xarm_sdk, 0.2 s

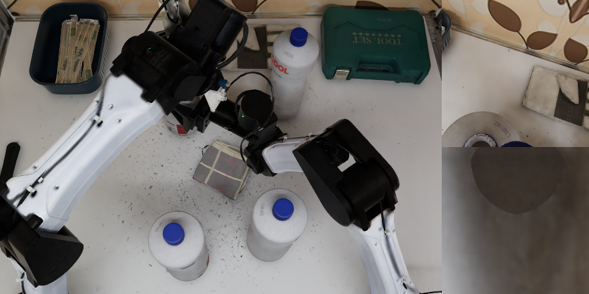R 446 93 134, 47 88 9, 88 -47 -4, 76. L 441 64 306, 79 15 -59, 28 -95 15, 30. Camera -1 -2 854, 40 1 -92, 0 -100 -1
right.set_servo_cartesian([446.1, 92.6, 133.7, -24.7, -84.3, -93.6])
right.set_gripper_position(717)
left.set_servo_cartesian([440.9, 64.3, 306.0, 166.1, -52.5, 27.8])
left.set_gripper_position(282)

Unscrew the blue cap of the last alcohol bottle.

right.set_servo_cartesian([438.3, 94.9, 144.5, -6.7, -82.3, -110.9])
right.set_gripper_position(561)
left.set_servo_cartesian([434.5, 92.7, 291.8, 180.8, -58.9, 21.7])
left.set_gripper_position(129)
